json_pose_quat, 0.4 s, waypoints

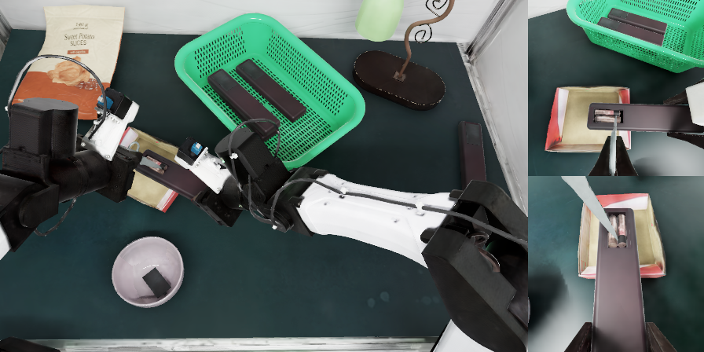R 304 74 79, 35 61 -71, 87 -50 0, 47. L 321 184 164, 62 -37 -69, -48 -88 4, 4. Camera -7 6 728, 47 -5 -88, -1 -100 5
{"right": {"position": [0.304, 0.074, 0.079], "rotation": [0.192, -0.801, -0.462, -0.330], "gripper": 0.047}, "left": {"position": [0.321, 0.184, 0.164], "rotation": [0.114, 0.893, -0.221, 0.375], "gripper": 0.004}}

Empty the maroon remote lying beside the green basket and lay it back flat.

{"right": {"position": [0.304, 0.074, 0.078], "rotation": [0.191, -0.801, -0.461, -0.330], "gripper": 0.001}, "left": {"position": [0.319, 0.183, 0.163], "rotation": [0.119, 0.893, -0.223, 0.372], "gripper": 0.000}}
